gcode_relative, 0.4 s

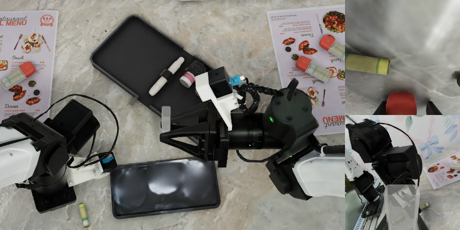R 235 -2 177, 0 100 -1, 90 -1 -44, 25. L 172 214 16, -6 16 -98, -93 -36 0, 41. Camera 3 -4 850, 36 0 -93, 0 -100 0

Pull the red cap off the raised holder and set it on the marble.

T1 G91 G1 X0.0 Y0.0 Z0.0 A0.0 B0.0 C0.0 S0.0
T2 G91 G1 X-5.0 Y-9.9 Z46.4 A-1.2 B-3.4 C16.5 S42.5
